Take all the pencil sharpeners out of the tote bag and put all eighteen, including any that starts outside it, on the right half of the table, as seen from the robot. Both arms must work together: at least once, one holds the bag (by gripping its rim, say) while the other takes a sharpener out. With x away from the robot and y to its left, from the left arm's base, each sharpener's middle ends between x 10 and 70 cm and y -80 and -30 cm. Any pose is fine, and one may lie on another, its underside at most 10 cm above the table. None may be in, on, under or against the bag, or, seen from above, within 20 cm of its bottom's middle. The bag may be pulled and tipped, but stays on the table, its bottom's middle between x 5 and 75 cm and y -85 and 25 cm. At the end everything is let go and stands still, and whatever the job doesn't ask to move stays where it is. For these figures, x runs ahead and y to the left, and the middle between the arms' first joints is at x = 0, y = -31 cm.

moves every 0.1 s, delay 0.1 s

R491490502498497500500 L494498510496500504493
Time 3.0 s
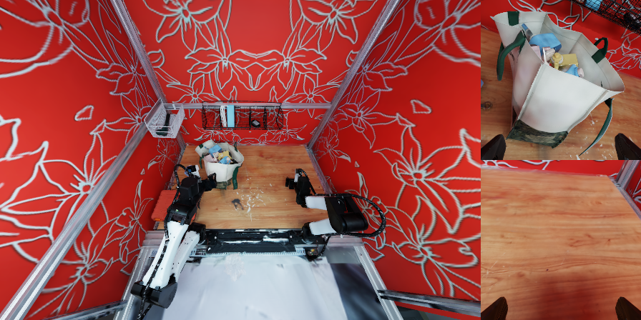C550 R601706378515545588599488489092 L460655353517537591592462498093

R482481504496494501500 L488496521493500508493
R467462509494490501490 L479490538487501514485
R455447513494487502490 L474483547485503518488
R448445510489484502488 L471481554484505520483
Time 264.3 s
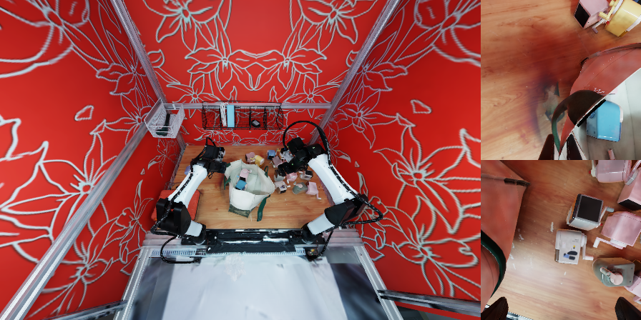C550 R572659362490595528592499538091 L479672378529581551594486469010

R438463466509478506493
R433474465506477506493
R433482465504477505492
R433487468503477504500
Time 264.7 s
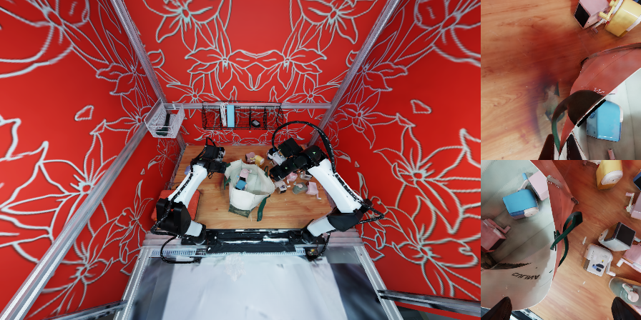C550 R552648351476591533578498562084 L479672378529581551594486469010

R441490474502481503495
R449492479502484503500
R469492488501491503500
R485492494501495503500
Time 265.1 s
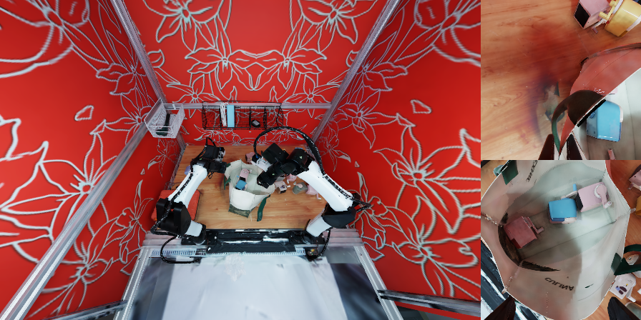C550 R534647343468591528562498578078 L479672378529581551594486469010

R494492497501498503500
R496492497501499503500
R496492498501499503500
R497492498501499503500
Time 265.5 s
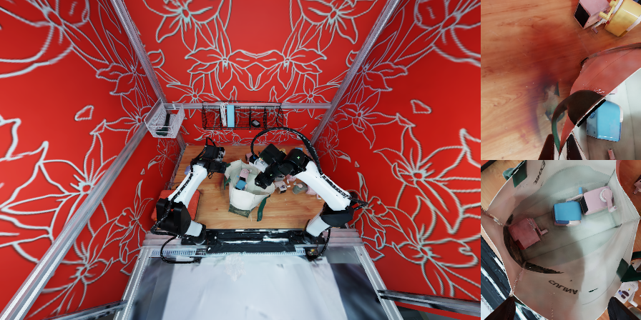C550 R532647343467590527561498579078 L479672378529581551594486469010

R497493498
R497496498
R498497498
R498498498
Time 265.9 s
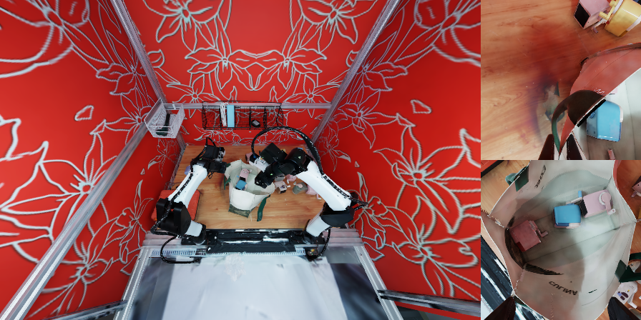C550 R532646343466590528561498579078 L479672378529581551594486469010

R498498498
R499499498
hold
hold
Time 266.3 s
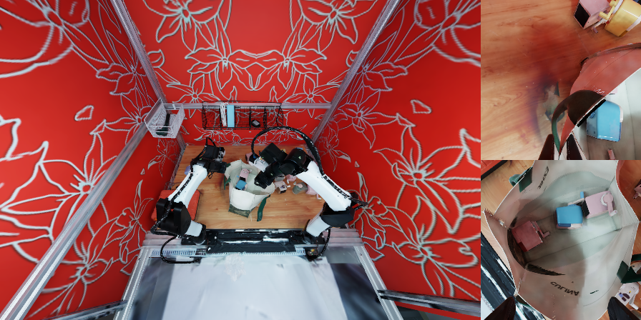C550 R531645342465590528560499580078 L479672378529581551594486469010

hold
R497507503501494497509
R494515506501488493509
R489529512500478489510
R484542517500470485505
